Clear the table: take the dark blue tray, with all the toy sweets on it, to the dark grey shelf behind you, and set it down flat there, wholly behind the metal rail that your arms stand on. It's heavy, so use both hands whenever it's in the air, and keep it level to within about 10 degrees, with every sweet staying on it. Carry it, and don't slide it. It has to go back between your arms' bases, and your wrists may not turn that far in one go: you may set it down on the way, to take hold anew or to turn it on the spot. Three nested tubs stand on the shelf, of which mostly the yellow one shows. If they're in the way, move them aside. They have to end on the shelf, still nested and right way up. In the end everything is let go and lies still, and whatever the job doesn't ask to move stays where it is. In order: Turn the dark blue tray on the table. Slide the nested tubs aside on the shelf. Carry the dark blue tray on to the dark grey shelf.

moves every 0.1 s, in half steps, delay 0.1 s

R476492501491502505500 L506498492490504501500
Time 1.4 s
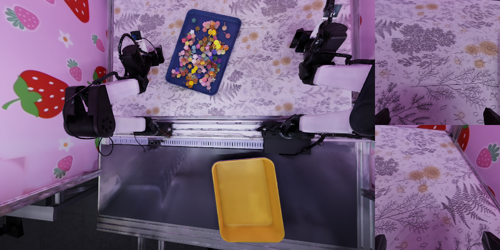C580 R596657336536547580593479471094 L425660339503551586600496499093

R452484502481502509500 L509498483482506504500
R429470507474506514500 L515494475472510505500
R426460507471510516500 L519488474467512506500
R444478493469514513500 L519496471466514508500
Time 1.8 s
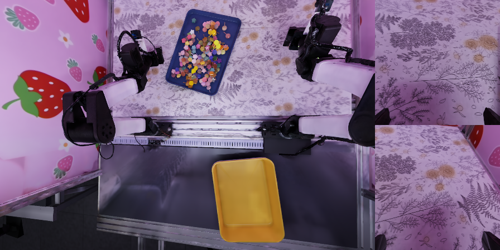C580 R584651340530555578595482476094 L426658337504557582600497497093

R448498478461518515487 L521508461462514509487
R446504472456518514486 L521516452456514509487
R450498479462516512492 L519512457460514508492
R444502482460516513486 L518504458462514509485
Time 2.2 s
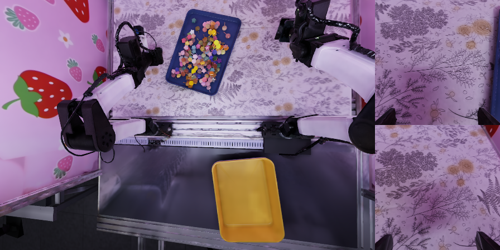C580 R573647341526568569596487476081 L429658334506570571600499491081

R443512475456516512486 L517502454459514509485
R448514475459516509492 L517502457463514508492
R444510476460514510485 L515502455462514509486
R440512474457514513486 L515508449457514510486
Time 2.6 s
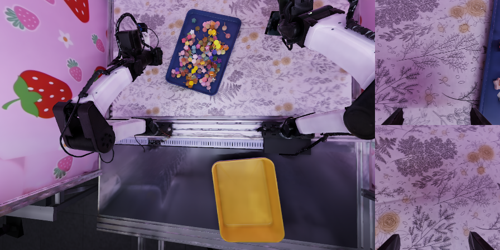C580 R561646341524581553596489474057 L431657330508581558599501485057

R445512477462512512492 L517508454462514509492
R435518479460512513486 L515510452459512509485
R433522473457512513486 L514514445454512510486
R438520476462510512492 L511512451459512509492
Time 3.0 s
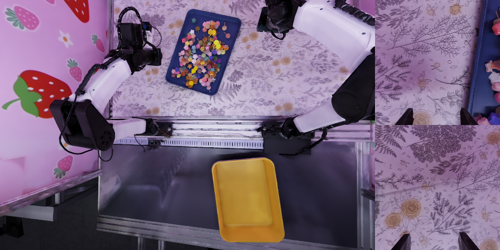C580 R551647342520589541596492472040 L434656327508589545598501480040

R434524474460510513485 L513510449459512509485
R433524473459510515485 L511510445456514509486
R438522476462510512492 L511508451459512509492
R437526474462508512500 L510508449459512509500
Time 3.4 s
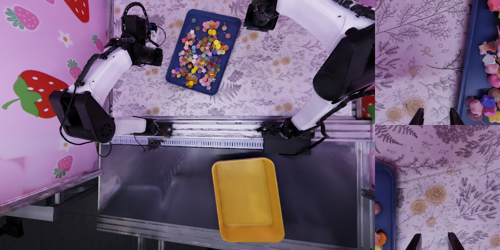C580 R537650344512596525596496471026 L437657323507596528597501474026

R443528469460508510500 L508508448462512509500
R448526472463508510500 L507506449463512508500
R460522472467506506500 L505504453467510506500
R468520470470506504500 L504502458470508506500
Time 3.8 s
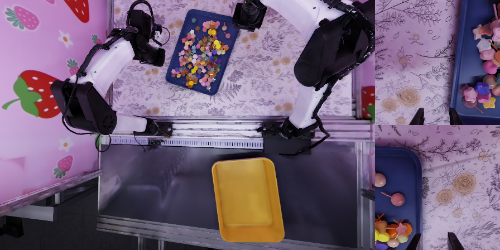C580 R529653344506599514595499469026 L438658321505598518596500471026

R474514472474506502500 L504502460473508506500
R478514474477504502500 L505502465477508505500
R484514474479504501500 L502500468479506504500
R486512477480504500500 L501500469480506505500
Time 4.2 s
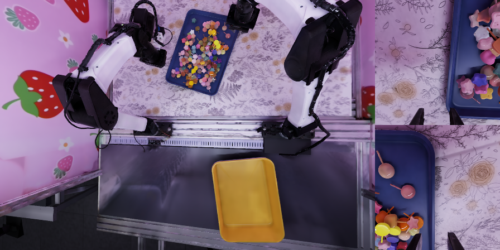C580 R524655343502600506595500468026 L439658318504599510595500468026

R486512480482504501500 L501498472482506504500
R486512480483502500500 L504500472482506504500
R488512478482502498500 L502500470482506504500
R493510479484502498500 L502500473483504502500
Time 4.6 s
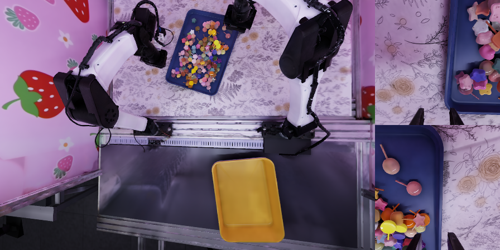C580 R522655344500600503594501467026 L439658317503600507594499467026

R499510479486502497500 L501498475484504504500
R506508478487502495500 L501498477486504502500
R506508480489502494500 L499498479489504503500
R508508482490502496500 L499498479489504503500
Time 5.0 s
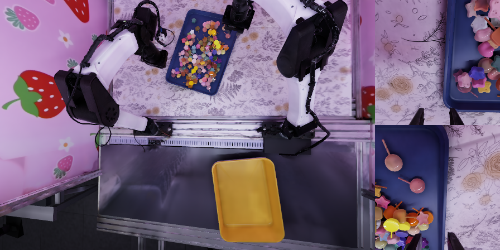C580 R521656343500600501594501467026 L440658317503600505594499467026

R506506483490500496500 L499498479489504503500
R505506485493500496500 L499498482490502501500
R503504489494500497500 L499498487493502501500
R502502493 L499500490
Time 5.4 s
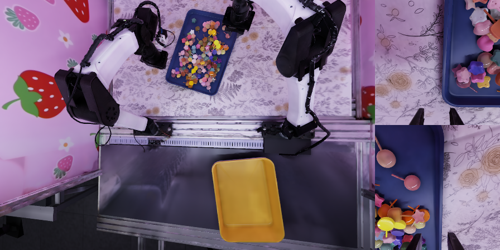C580 R521656341501600498594498467026 L439658315502600501594498466026

L499500496
hold
hold
hold
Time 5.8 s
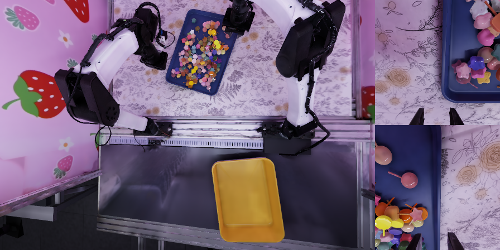C580 R522657341502600497594497467026 L439658314502600499594498465026

hold
R504510510 L509510519
R508520517 L518518536
R514536526 L527534552
R513540531 L530540557
R515534533 L524534549506496497500
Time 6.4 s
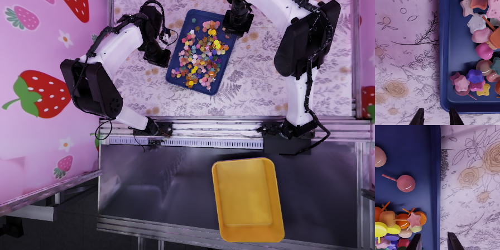C580 R522662342503600495594496466026 L443663320501600497593498463026

R512536527 L518534536507496499500
R508536520506496500500 L509532524507494499500
R504538513 L507532519507496499500
R504538510 L503532511504496499500
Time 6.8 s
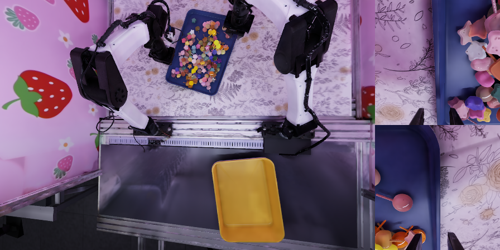C580 R523666344502600496594497466026 L445667324502600499593498463026

R504536510 L501532504
R505532509 L500532500
R505522509 L499526499
R507522507 L499524499
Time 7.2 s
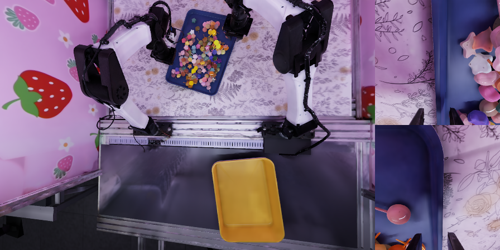C580 R523669345502600496594497466026 L445670325502600500593498463026

R507524507 L499524496
R507528504 L497528494
R507526504 L497528494
R508520506 L499522496
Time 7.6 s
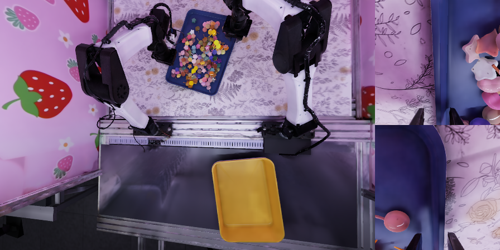C580 R523671345502600497594497466026 L445673325502600500593498463026

R507514507 L499516496
R507510504 L499512496
R507510504 L497512494
R507510504 L497512494
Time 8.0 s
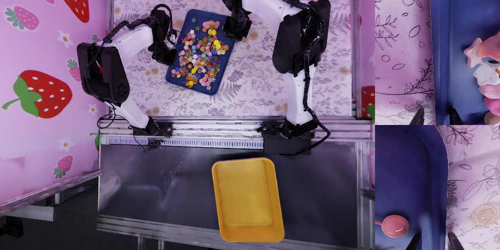C580 R523672345502600497594497466026 L445673325502600500593498463026

R507508504 L497510494
R507504504 L497508494
R508504503 L497506497
R507504504 L497506497
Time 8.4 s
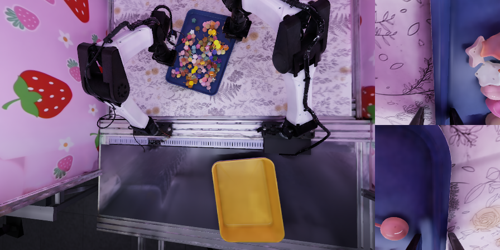C580 R523673345502600497595497468026 L445674325502600500593498464025

R507504502 L497506497
R507504502500502500475 L497506497500498500475
R507504502499502499475 L497506497500498500475
R503504500499502499490 L494504500500498503490
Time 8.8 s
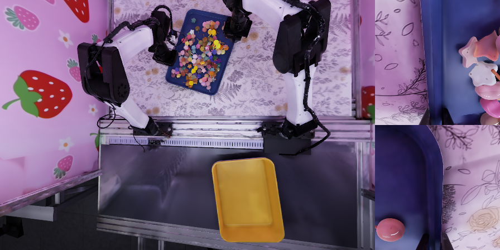C580 R524673345501600497594498467011 L446674324505600500594495465011

R501504499500500497490 L492504500501500504490
R501504501501500499490 L492504500501500504490
R500490500 L497490500
R503478497501498499490 L503476503501502504490
R501456499 L503456503
R501436499 L503434503
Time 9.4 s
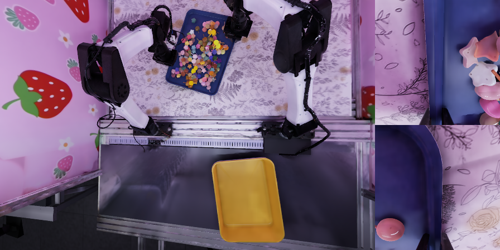C580 R524672345501600496594498467011 L446673324505600499594495466010

R501424499 L501424504504504504490
R500418500 L498420504504504504490
R497430497 L496432501504504504490
R497442494 L496442498504504504490
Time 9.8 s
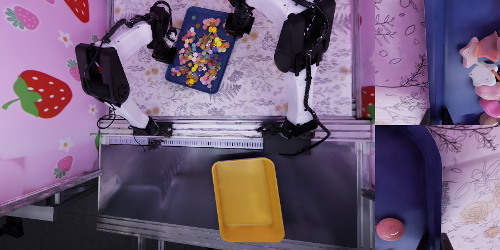C580 R525668346501600496594498467011 L447669325505600498594494466010

R497450494 L496452498506504506490
R497452497 L494454500506504506490
R497452497 L494454503507504504491
R496452498 L494454503508504506491
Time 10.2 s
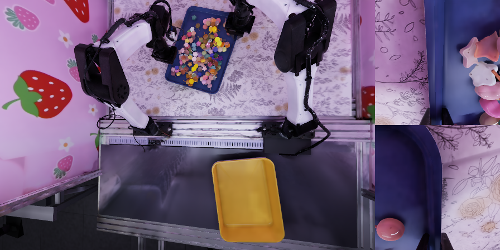C580 R525667345501600495594497467011 L447668324505600497594494466010

R497458500 L493458504508504506491
R500466497 L494468506507504504491
R504476496 L498482507506506503491
R507484496 L501492507504506502491
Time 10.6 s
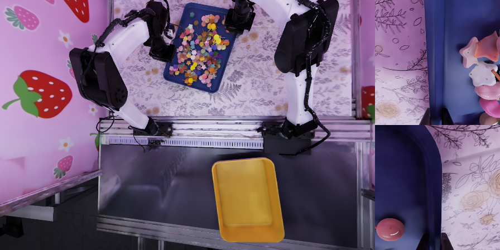C580 R524663346500600497595499468011 L446663324504600499594496467010

R506492497 L501500507503506503491
R506496497 L500504506
R504498499 L500504506
R504498499 L500504506
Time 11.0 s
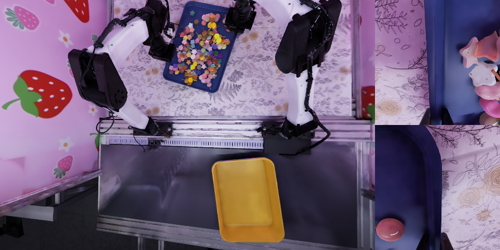C580 R524662346500600497595499468011 L446662324504600499594496466010

L498504504
L498504504
L497504506
L497504503
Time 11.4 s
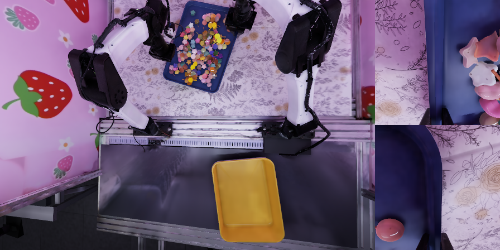C580 R525662345502600497594497467011 L447662324504600500594496466010

L496504501
L497506500
L497506500
R503502489500504500490 L497506503499506501491
R508502476500508500490 L498504504499512501491
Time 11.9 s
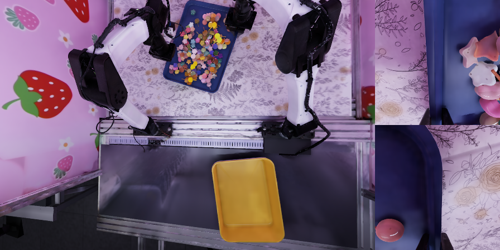C580 R525662345502600498594497466011 L447662325504600501593497464010

R515504455499518501490 L501504507499520501491
R520508442499524501490 L504506510499526501491
R522510427499530501490 L507508513497532500491
R519514418499534501490 L508508517497536500491
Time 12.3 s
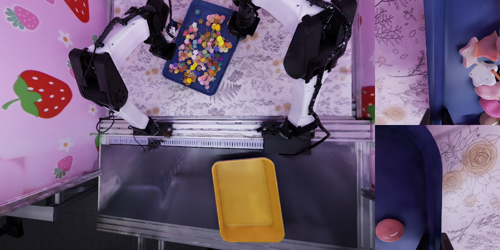C580 R528661337502600498589497455011 L448662326504600501588497453010

R513514435499528501490 L505508514496530501491
R509514434499528501490 L510508513496530501491
R509516428499530501490 L512508513496532501491
R509518428496528501490 L511510509496530501491
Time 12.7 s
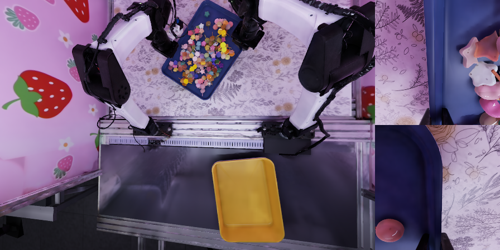C580 R531661324502600499578498437011 L451661330504600502577498436010

R508516424496530501490 L517510509494532500491
R505518421496532501490 L520508512494534500490
R505520427496528501490 L520510509494530500490
R501520422496530501490 L525512506494532500490
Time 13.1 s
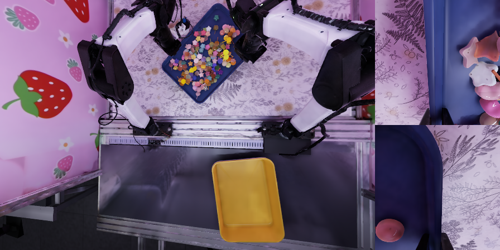C580 R533661313502600499567498425011 L454661333503600501565499424010

R499522418496532501490 L527512508494534500490
R497524431494526503490 L524512505494528500490
R497528433494526503490 L525518503493526498490
R493534435493526504490 L527522505493526498490
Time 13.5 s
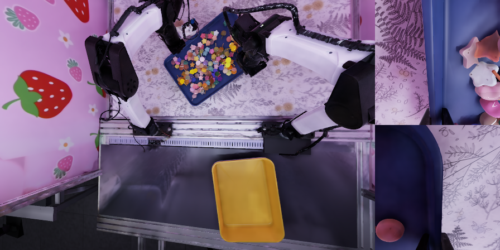C580 R533661303502600500554499416011 L459662335502600501552500414010

R493546440493524504490 L525534503493524498490
R494554448490520504490 L523544501493518496491
R494554467490512504490 L511544497493508496491
R493550481491506505490 L506542497494502494491
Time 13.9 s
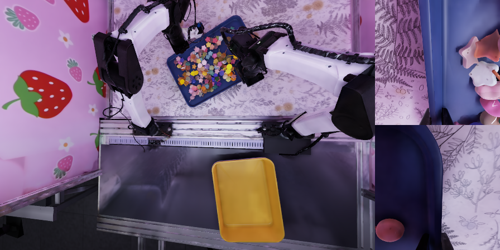C580 R533666296502600501544500410011 L462666336500600501540500408010

R495548486490502504490 L503540494493498493491
R495550486490500504490 L499544490493496493491
R493550484487500504490 L497546489492496494491
R493552484486498505490 L498546486490496496491
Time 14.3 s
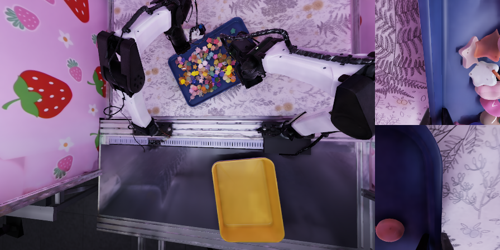C580 R533669296503600503543501410011 L463669337500600502539502408010

R495544486486500505514 L497540489492496494515
R495542486486498505514 L497538489490496493515
R493540484486498505512 L500534489490494493512
R492538483487498507500 L505532482488486487500
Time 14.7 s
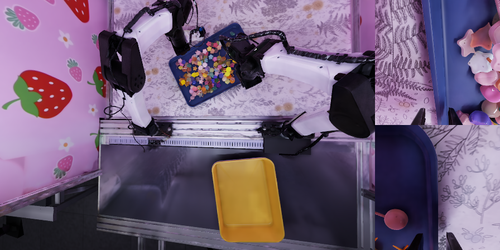C580 R533670296503600503543501410023 L461670338496600505533506406023

R491538481487498507500 L509532478485482484500
R491538481486498508500 L510534476483482483500
R488514484488498508500 L510514476483482483500
R485486490490498510500 L513492479485484484500
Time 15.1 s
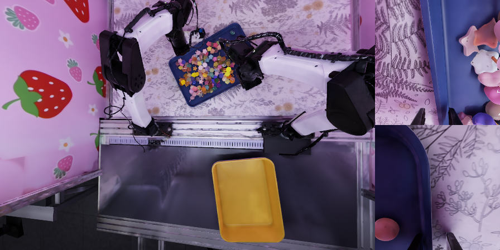C580 R534673295504600501543499410023 L461672337497600503534504406023

R488454490491500508500 L512460483489486486500
R488424490491500508500 L510434488492488488500
R489406491494500508500 L510424493493488487500
R492398491496500507500 L509422492495490489500
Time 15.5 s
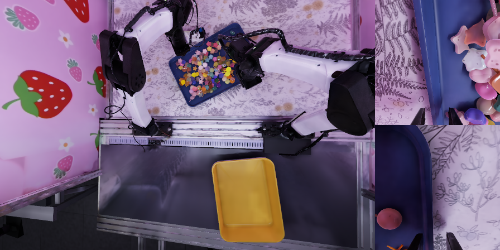C580 R532666295503600500544498410023 L462668337497600501536502407023

R498428486494500506500 L507440487495490489500
R500458483491500503500 L506454486496490487500
R502480482491500503500 L506464486496490487500
R496484487493500504500 L510468490498490486500
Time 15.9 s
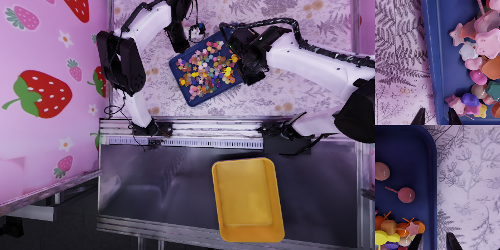C580 R533659295504600498544497410023 L461664336496600499536500407023

R493484493496500507500 L510468493498490486500
R490484496497500508500 L510468493500490486500
R492486497498500507500 L509470497500492489500
R494488500 L507478499500494492500
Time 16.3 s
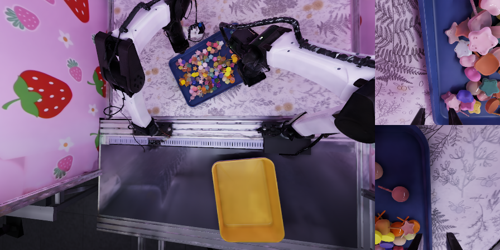C580 R532658294502600496544496410023 L462661335500600499538499408023

R496490501 L506492500499496496500
R499496501 L503504497
L500506497
L500506500
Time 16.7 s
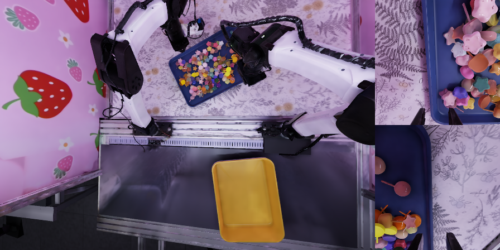C580 R532657294501600497544497410023 L463659335503600498540498408023

L499506501
L499506501
L499506501
L499506501
L499506501
L499506501
L499504501
L499504501
L499504501
L499504501
L499504501
L500504500
L500504500
R490498487500490500500 L500504500
R481494474500480500500
R469488453500466500500
R459486437499454499500
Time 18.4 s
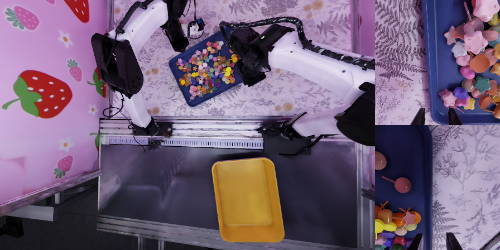C580 R529656292499600498550498413023 L463660335502600498540498408023

R461484427497450497500
R464486424497448494500
R464484424497448494500
R462482426497446494500
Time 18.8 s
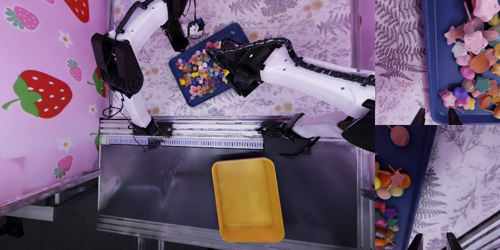C580 R521653279500600498575498433023 L463660335502600498540498408023

R461480430499446496500
R458476432500448497500
R458478432500448497500
R459480431500448497500
